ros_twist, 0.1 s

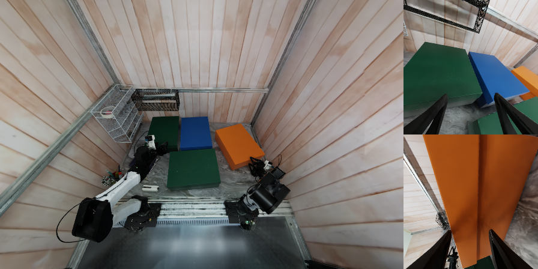R 275 -409 94, 90 33 -27, -27 -5 -96, 66. L 362 219 204, 94 -27 -23, -19 -93 30, 77. Camera -118 -50 874, 64 -1 -77, -1 -100 0

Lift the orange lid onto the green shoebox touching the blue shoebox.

right_twist: {linear: {x: -0.013, y: 0.004, z: 0.003}, angular: {x: -0.03, y: 0.00, z: 0.04}}
right_gripper: {position: 0.066}
left_twist: {linear: {x: -0.002, y: -0.133, z: 0.001}, angular: {x: -0.15, y: 0.16, z: -0.04}}
left_gripper: {position: 0.077}
